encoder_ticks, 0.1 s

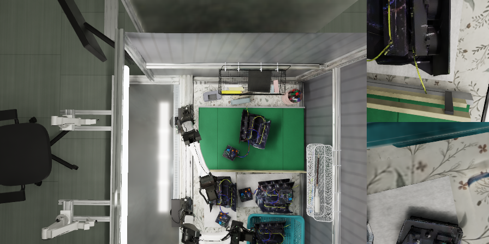R joints -8 89 71 -59 6 5, 316 -353 142, 20 -11 -97, -20 -98 7, 51. L joints -70 109 112 -80 -2 15, 141 -68 221, 12 -19 -97, -99 -9 -10, 34. Camera 19 247 1993, -2 3 -100, 100 0 -2
1962,3055,2855,1371,2115,2105,51,1249,3286,3317,1133,2022,2222,34

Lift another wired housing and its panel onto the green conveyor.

1932,2992,2781,1365,2090,2126,52,1212,3360,3388,1117,1963,2174,34
